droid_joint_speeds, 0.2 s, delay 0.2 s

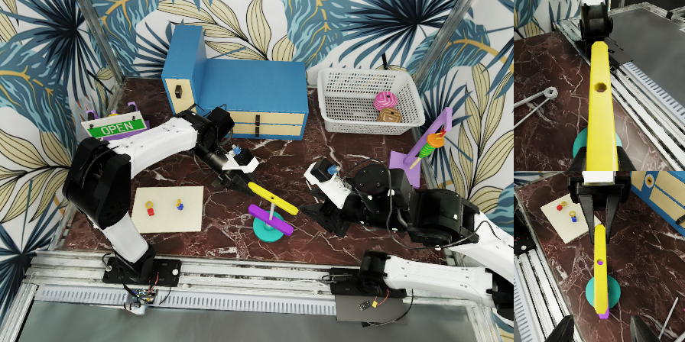R joints 69 40 59 -57 7 5, 105 -110 275, 39 68 -62, 87 -50 -1, 41. L joints -32 95 70 -61 66 85, 175 16 184, -47 -78 -41, -86 50 3, 18. Camera -173 6 848, 52 0 -86, 4 -100 2

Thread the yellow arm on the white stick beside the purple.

[0.00, 0.00, 0.00, 0.00, 0.00, 0.00, 0.53, -0.02, 0.01, 0.00, 0.07, 0.00, -0.05, 1.00]
